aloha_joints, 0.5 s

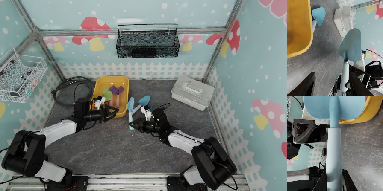R joints 32 81 33 22 -40 56, 265 -21 146, 27 90 -33, 20 -39 -90, 24. L joints -16 87 43 14 49 -54, 336 82 152, 35 -88 -34, -6 -38 92, 57. Camera -118 -86 887, 62 0 -78, 1 -100 0
[-0.276, 1.524, 0.744, 0.241, 0.852, -0.934, 0.61, 0.553, 1.416, 0.584, 0.390, -0.696, 0.970, 0.26]

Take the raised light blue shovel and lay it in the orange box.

[-0.356, 1.578, 0.565, 1.098, 0.873, -1.399, 0.62, 0.570, 1.601, 0.551, 1.113, -0.685, 1.374, 0.00]
